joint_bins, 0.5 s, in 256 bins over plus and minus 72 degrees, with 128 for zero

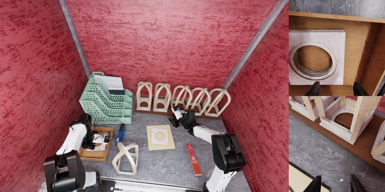R joints 12 108 60 9 -21 -13, 467 -142 80, 63 50 -59, 61 -79 -3, 39. L joints 20 79 54 -65 0 104, 206 382 82, 0 0 -100, -99 -11 0, 45. Camera -78 53 872, 69 4 -72, 9 -100 3

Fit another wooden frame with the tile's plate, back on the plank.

129 137 118 171 146 141 113 128 128 128 128 128 128 130
